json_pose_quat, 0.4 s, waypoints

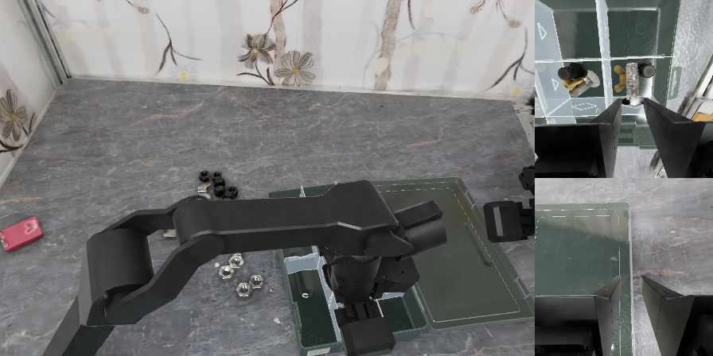R 345 -380 65, 47 24 -85, 24 -96 -14, 22. L 171 -96 66, 3 -7 -100, -97 -24 -1, 22. Camera -120 2 701, 64 5 -76, 8 -100 0
{"right": {"position": [0.345, -0.380, 0.065], "rotation": [0.098, -0.957, -0.097, -0.254], "gripper": 0.022}, "left": {"position": [0.171, -0.096, 0.066], "rotation": [0.018, 0.788, -0.615, 0.032], "gripper": 0.022}}

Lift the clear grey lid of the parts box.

{"right": {"rotation": [0.098, -0.957, -0.098, -0.255], "gripper": 0.023}, "left": {"position": [0.170, -0.096, 0.065], "rotation": [0.018, 0.786, -0.617, 0.031], "gripper": 0.027}}
